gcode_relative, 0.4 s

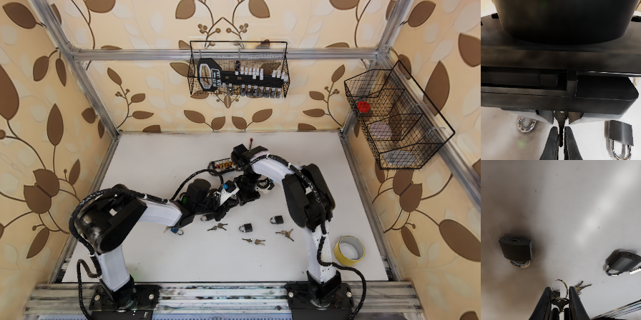R 316 -62 58, -12 23 -97, -92 -38 2, 15. L 303 -35 67, 36 -78 -52, -90 -43 1, 3. Camera -156 -61 892, 63 0 -78, -1 -100 -1

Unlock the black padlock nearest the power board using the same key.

T1 G91 G1 X0.3 Y-0.6 Z-0.3 A0.1 B-0.1 C0.0 S0.0
T2 G91 G1 X-0.2 Y1.0 Z-0.8 A0.3 B0.2 C0.4 S0.0
